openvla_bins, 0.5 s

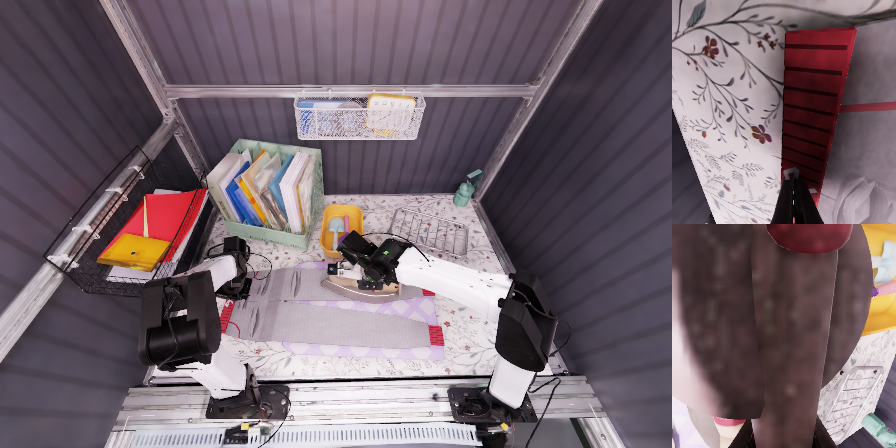R 94 142 750, 2 21 98, 3 -98 21, 24. L -341 232 804, -39 56 73, 92 28 28, 0. Camera 798, 0 -63 -78

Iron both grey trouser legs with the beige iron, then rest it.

81 127 133 131 130 127 0 128 128 128 128 128 128 0
